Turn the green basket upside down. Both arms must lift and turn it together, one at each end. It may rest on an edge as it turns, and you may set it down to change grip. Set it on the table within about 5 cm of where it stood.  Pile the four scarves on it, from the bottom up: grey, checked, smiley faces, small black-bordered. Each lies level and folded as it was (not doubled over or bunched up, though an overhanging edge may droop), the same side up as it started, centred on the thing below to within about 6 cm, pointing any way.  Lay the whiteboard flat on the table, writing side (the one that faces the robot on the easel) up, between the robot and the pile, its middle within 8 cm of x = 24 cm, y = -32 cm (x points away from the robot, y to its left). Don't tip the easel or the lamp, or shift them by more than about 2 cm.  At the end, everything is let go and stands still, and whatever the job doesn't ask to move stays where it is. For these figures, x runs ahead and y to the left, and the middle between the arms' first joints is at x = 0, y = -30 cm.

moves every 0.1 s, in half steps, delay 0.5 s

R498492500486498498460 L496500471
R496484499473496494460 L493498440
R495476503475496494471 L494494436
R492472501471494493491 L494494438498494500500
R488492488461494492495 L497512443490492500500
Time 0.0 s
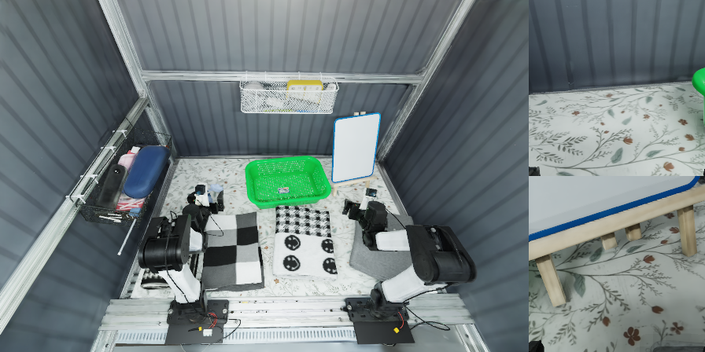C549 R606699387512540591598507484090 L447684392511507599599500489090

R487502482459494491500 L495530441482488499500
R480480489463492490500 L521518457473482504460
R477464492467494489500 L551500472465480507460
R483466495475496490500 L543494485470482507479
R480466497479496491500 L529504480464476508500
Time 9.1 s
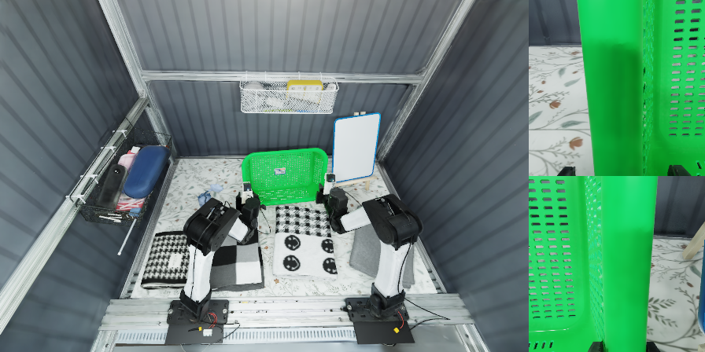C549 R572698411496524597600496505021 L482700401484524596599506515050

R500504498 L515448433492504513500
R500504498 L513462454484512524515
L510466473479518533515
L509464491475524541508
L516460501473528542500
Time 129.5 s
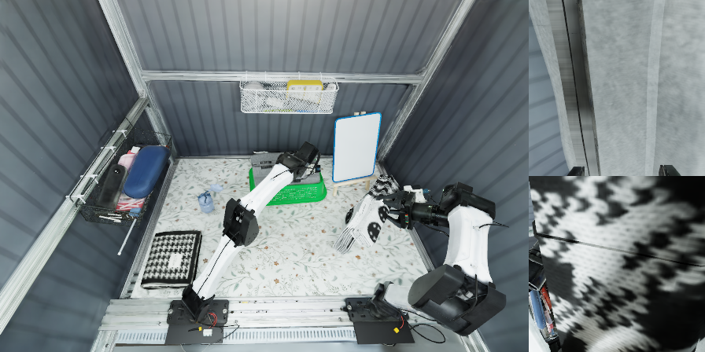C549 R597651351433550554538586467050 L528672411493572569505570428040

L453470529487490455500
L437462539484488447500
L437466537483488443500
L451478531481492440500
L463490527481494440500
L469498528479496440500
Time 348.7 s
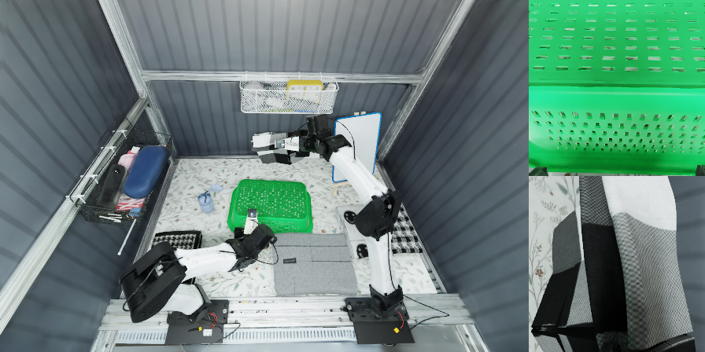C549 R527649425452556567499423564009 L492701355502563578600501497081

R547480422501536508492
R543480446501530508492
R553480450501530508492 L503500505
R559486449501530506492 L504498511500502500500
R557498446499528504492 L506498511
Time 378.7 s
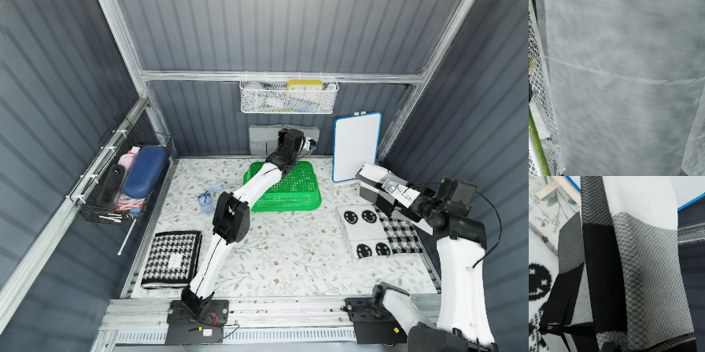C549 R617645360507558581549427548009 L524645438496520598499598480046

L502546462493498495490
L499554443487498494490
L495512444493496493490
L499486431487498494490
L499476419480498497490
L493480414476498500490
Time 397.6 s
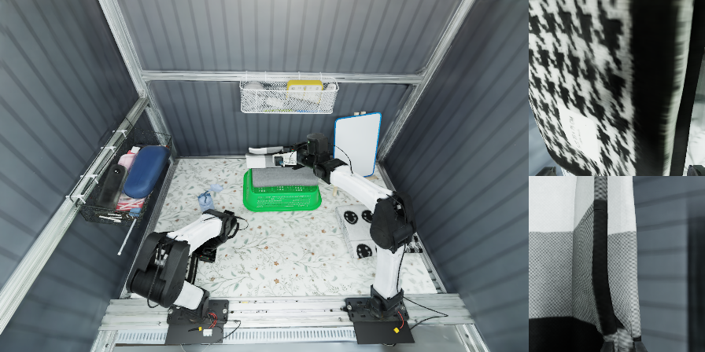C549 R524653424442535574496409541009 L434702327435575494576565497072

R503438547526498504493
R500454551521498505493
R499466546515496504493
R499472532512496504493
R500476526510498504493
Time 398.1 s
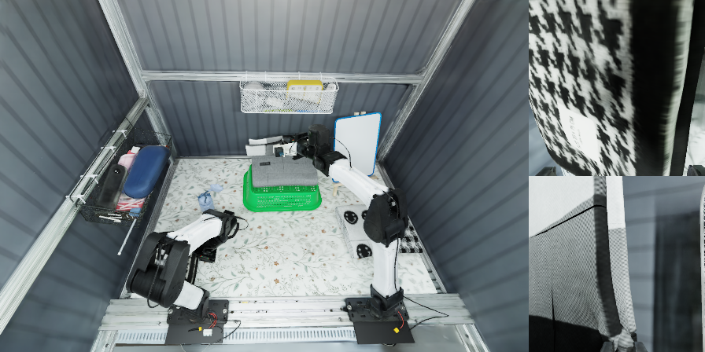C549 R524646432442527577496405530009 L434702327435575494576565497072

R501476520510498504493
R499470522511498506493
R501472520511498506493
R501472516509498506493
R502472514509498506493
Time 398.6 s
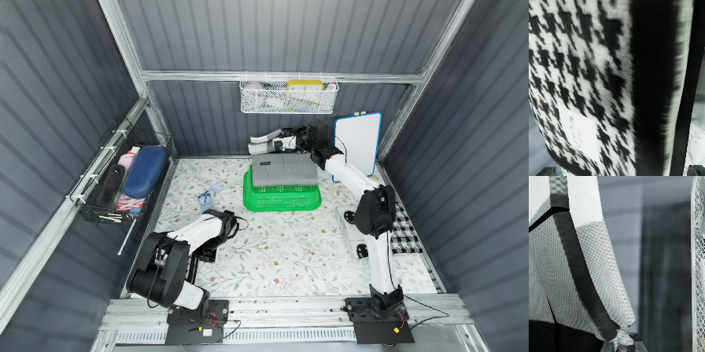C549 R524646441442524578496404526009 L434702327435575494576565497072

R501468516511498506493
R501468516511498506493
R502466512511498506493
R503464507510498504493
R502462502510498504493
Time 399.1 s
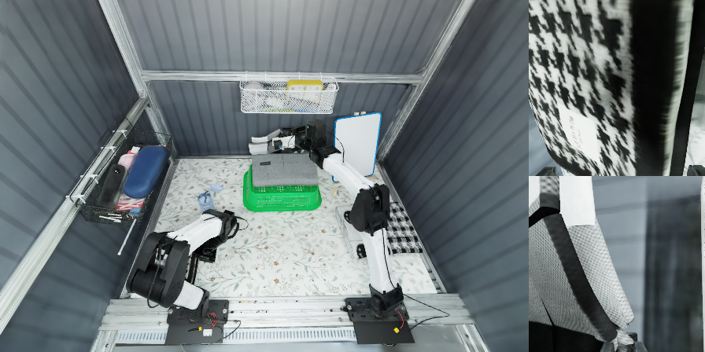C549 R524648445442524578496404526009 L434702327435575494576565497072

R502460500511498506493
R502460500511498506493
R502460500511498506493
R502462500511498506493
R500462500511498506493
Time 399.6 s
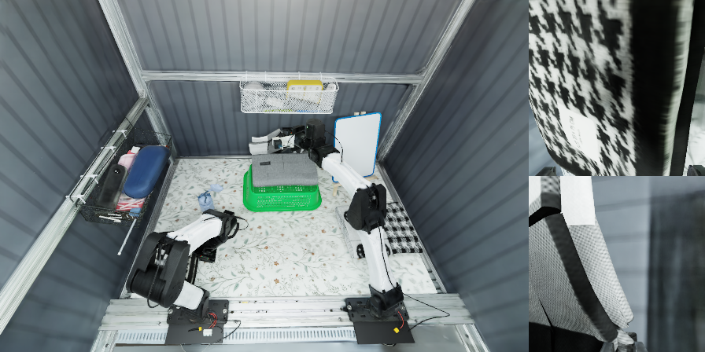C549 R524650447442524578496404526009 L434702327435575494576565497072

R500464500510500504493
R500470498508500503493
R498476498506500503493
R500486498
R500492498
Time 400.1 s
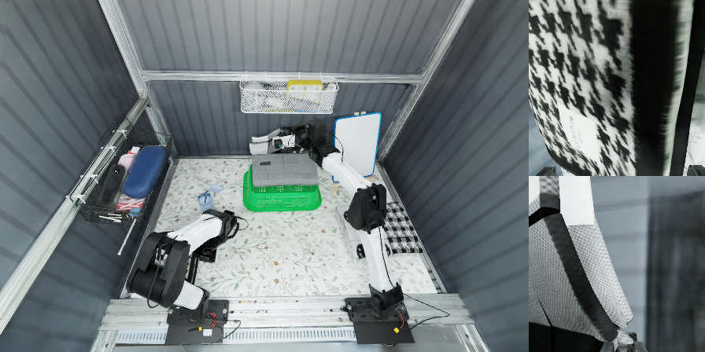C549 R524648448442522578496403525009 L434702327435575494576565497072

R500494498
R500496498
hold
hold
hold
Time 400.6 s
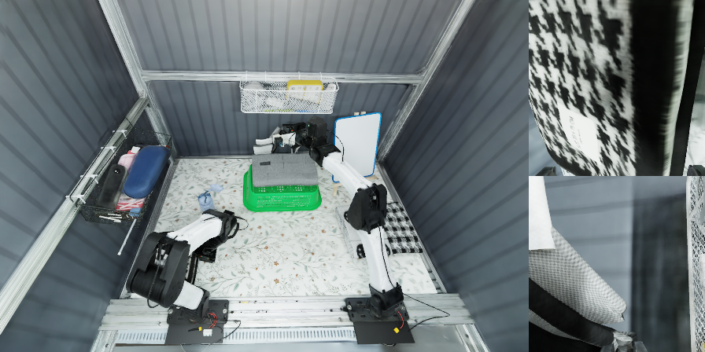C549 R524645448441518579498402521009 L434702327435575494576565497072

hold
R503500492496500499493
R504500488492502499493
R503492478490502498493
R505482468486502498493
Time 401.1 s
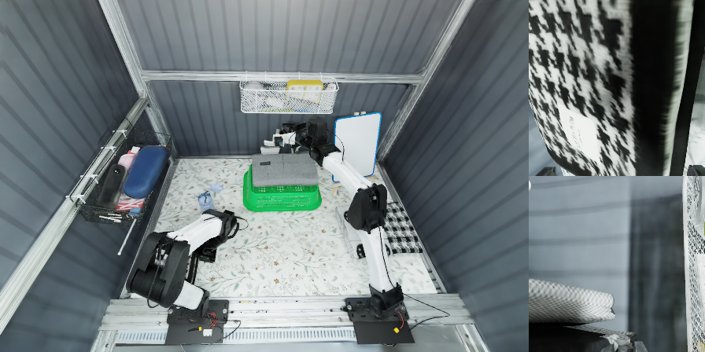C549 R524645448441518579498402521009 L434702327435575494576565497072

R508466461486502498492
R507458455488502500492
R504456452488500500493
R498458449486500500493
R494468446484500497493
R490472446482500497493
R490472446484500497493
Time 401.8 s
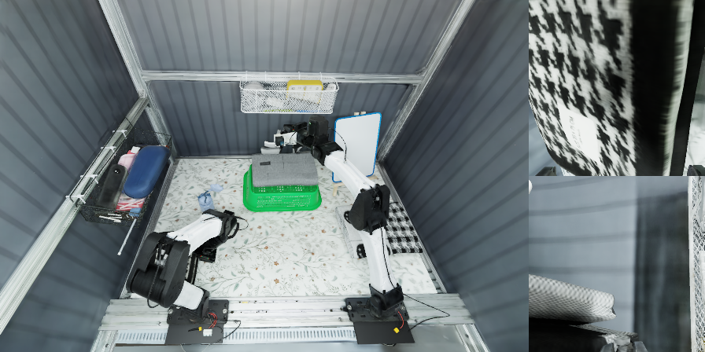C549 R526643445442524578497404527009 L434702327435575494576565497072

R495466444484500499493
R497464443484500499493
R497462443484500499493
R497466441484500499493
R496472439482500499493
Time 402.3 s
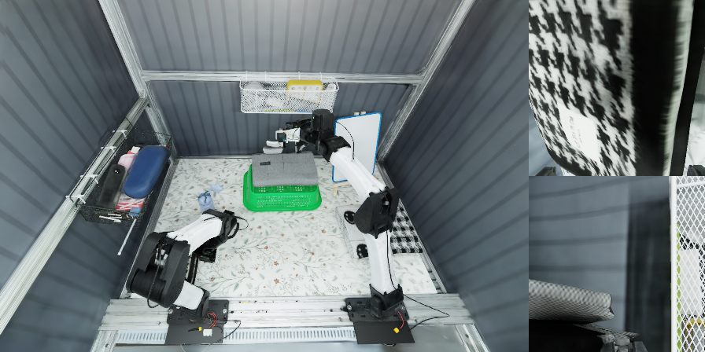C549 R526636437443529577496406533009 L434702327435575494576565497072

R495474441482500499493
R495472444484500497493
R495476455490498498493
R493482465492498499493
R493504479490498498493
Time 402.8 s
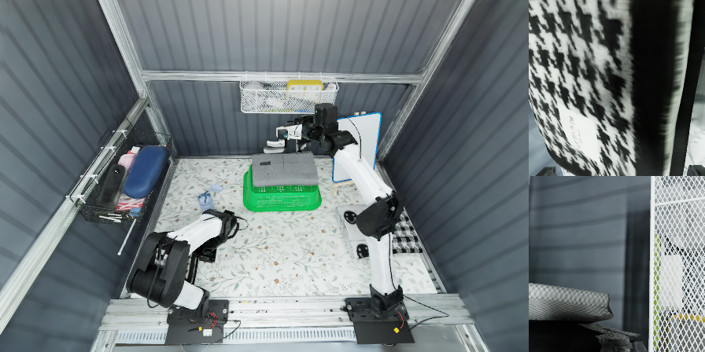C549 R527629430443533575497408539009 L434702327435575494576565497072

R492514485490500498493
R491524493492500497493
R488532496490500496493
R490532496490500496493
R490526496492500497493
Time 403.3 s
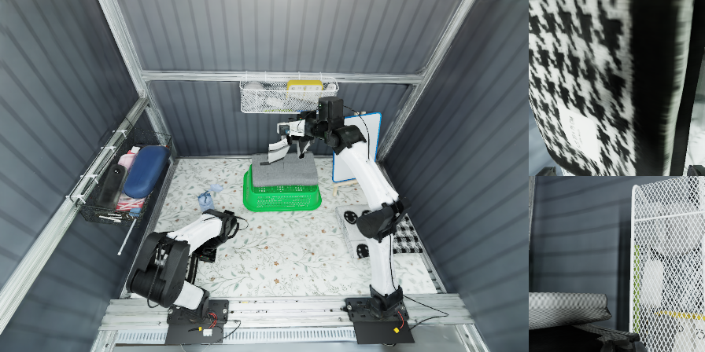C549 R527619423442534574498409541009 L434702327435575494576565497072

R492526497492498497493
R494522497492500497493
R498516498
R500510500
R500508502
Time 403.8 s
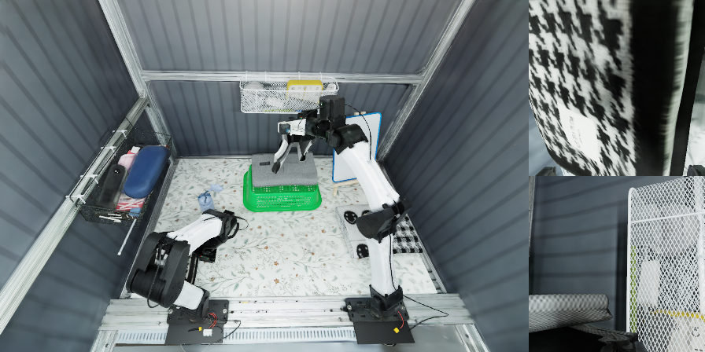C549 R526619422442534574498409541009 L434702327435575494576565497072

R500504502
hold
hold
hold
hold
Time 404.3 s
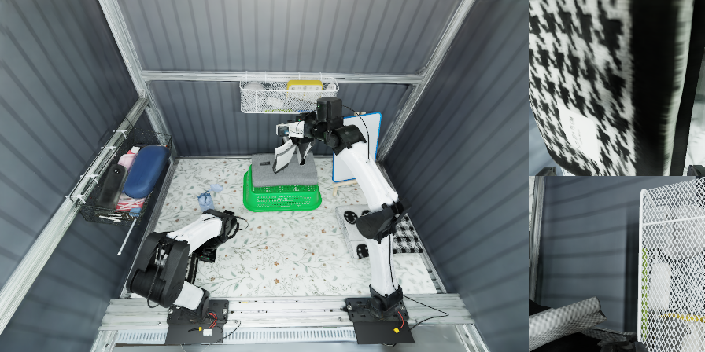C549 R526621421442537573497410544009 L434702327435575494576565497072

hold
R499502504
R499504504
R497506504
R497506504
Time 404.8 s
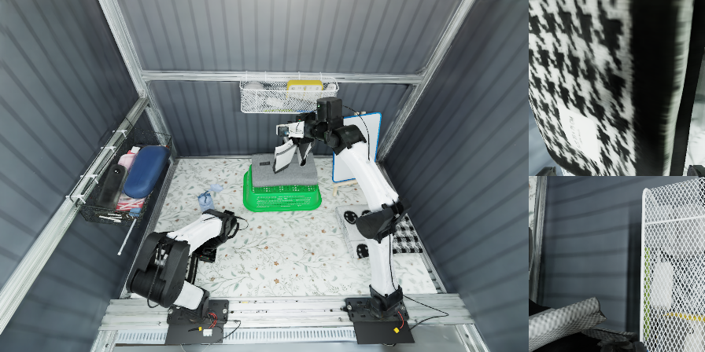C549 R526621421443538573497410544009 L434702327435575494576565497072

R499504496
R502502488496500499493
R503496466494500499493
R507478442492500499493
R513472421488500500493
R519458408488500500493
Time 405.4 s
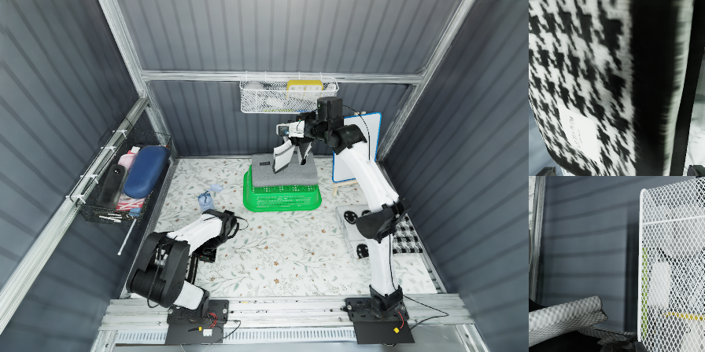C549 R526621421443538573497410544009 L434702327435575494576565497072

R526460399486502502493
R530466399484502501493
R530482399480502501493
R530492403476500500493
R530506403472500500493
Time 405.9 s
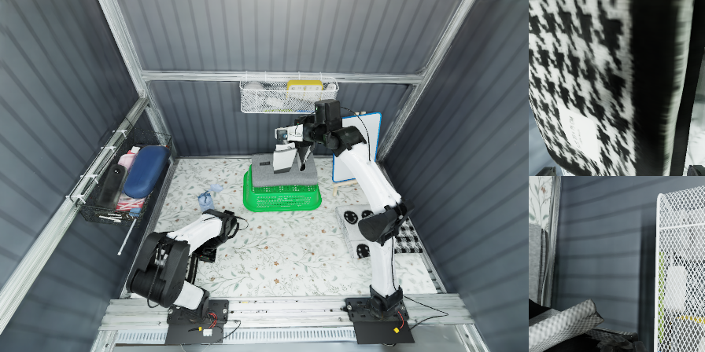C549 R525623416443543570496413550009 L434702327435575494576565497072

R528514403468500499493
R528522401466500499493
R526522401465498501493
R526528403464498500493
R525530407463498502493
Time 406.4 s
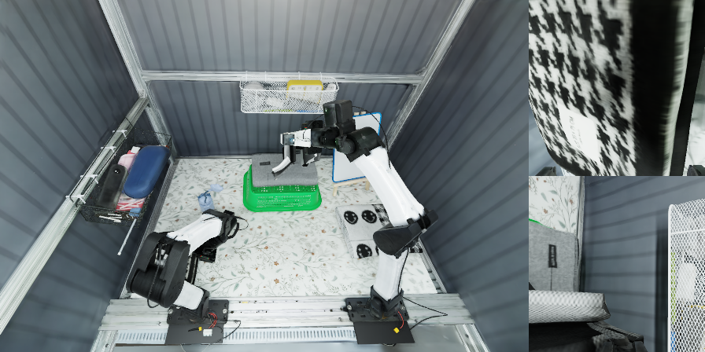C549 R529619398443551565496420559009 L434702327435575494576565497072

R523536408461498502493
R523542408459496502493
R523546408457496501493
R523546406455496503493
R518530424465496503493
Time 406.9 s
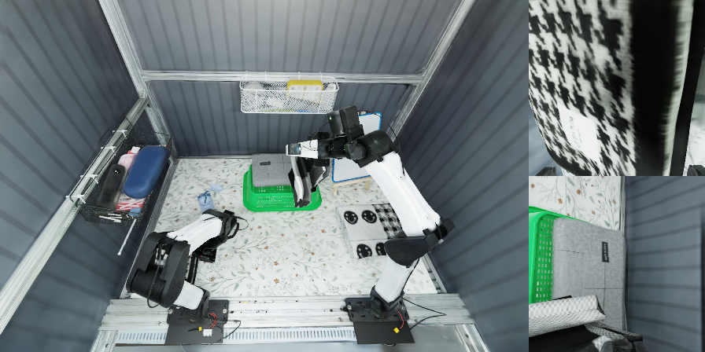C549 R533624385445563555496432573009 L434702327435575494576565497072

R517528430465496503493
R518528436465498503493
R518532436465498503493
R520530440465498503493
R519524446469498503493
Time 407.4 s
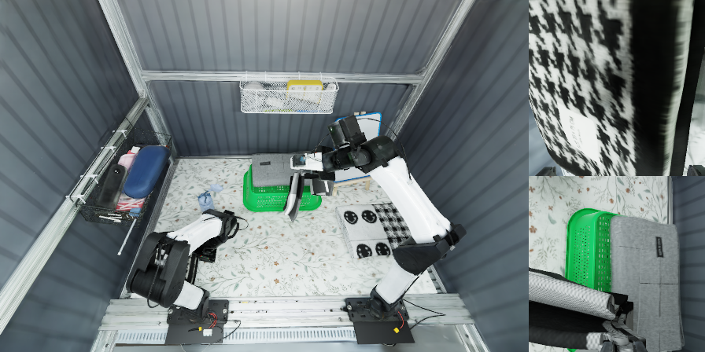C549 R536634372446575538495452588009 L434702327435575494576565497072

R518516450473498504493
R517516454475500502493
R517516454475498502493
R517512456477498502493
R517512458477498502493
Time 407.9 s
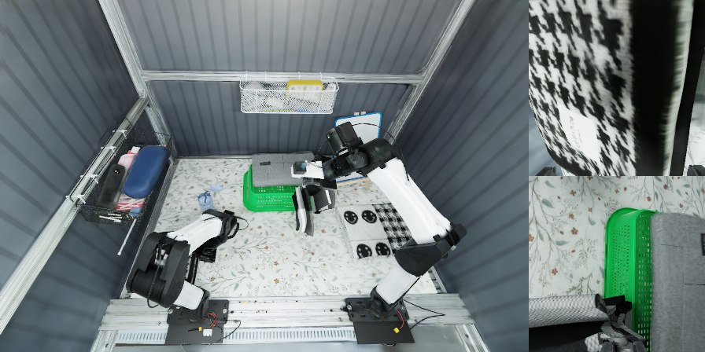C549 R536640366446580525494466594009 L434702327435575494576565497072

R518514460477500502493
R516514462480500501493
R516512464482500501493
R513504468486500502493
R513502468488498502493
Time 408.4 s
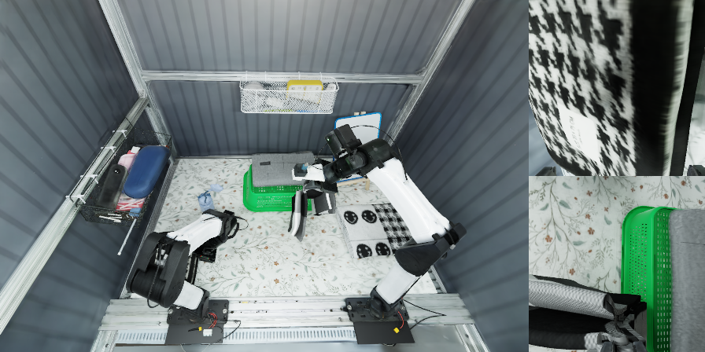C549 R537642364446582520494473596009 L434702327435575494576565497072

R513502470488498502493
R513502470488498502493
R513500472489498502493
R508496477493498503493
R504496486
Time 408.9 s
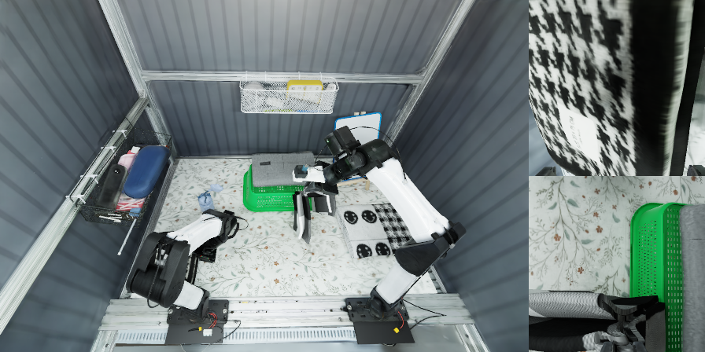C549 R538644363447583517495477597009 L434702327435575494576565497072

R501498496
hold
R499504506
R499504504
R499504504
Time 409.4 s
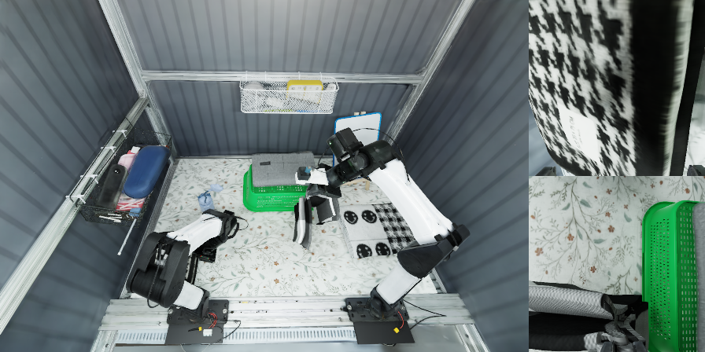C549 R540644359446583512495482598009 L434702327435575494576565497072

R499504504
R499504504
R499502504
R499502504
R499502504
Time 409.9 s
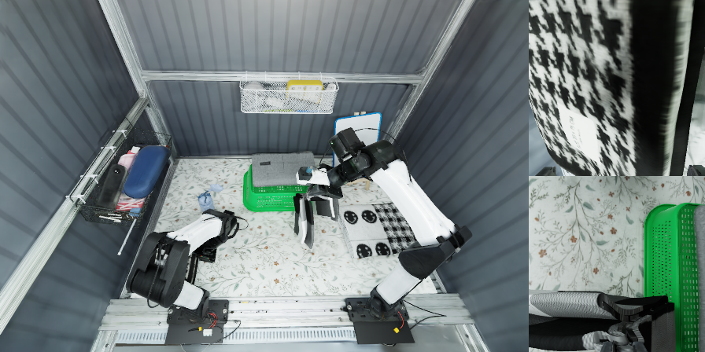C549 R540643358445583512495482598009 L434702327435575494576565497072

R499502504
R499502504
R497502504
R497502504
hold
